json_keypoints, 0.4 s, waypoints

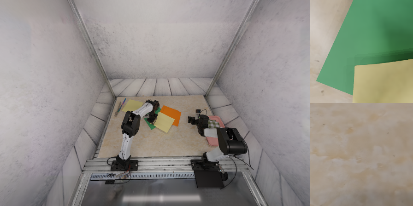R 391 -309 74, 88 2 -48, 1 -100 -2, 93. L 335 87 58, -13 -9 -99, 85 -53 -7, 8. Camera -139 71 880, 67 0 -75, -1 -100 -1
{"right": {"points": [285.4, -310.9, 130.6, 390.1, -252.3, 74.4, 391.7, -364.9, 72.6]}, "left": {"points": [350.9, 97.5, 176.2, 347.2, 79.7, 56.8, 323.0, 94.7, 58.7]}}

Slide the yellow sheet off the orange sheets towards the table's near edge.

{"right": {"points": [285.4, -310.9, 130.7, 390.1, -252.3, 74.4, 391.7, -364.9, 72.7]}, "left": {"points": [317.7, 226.5, 186.1, 305.2, 210.2, 67.4, 296.1, 228.0, 67.6]}}
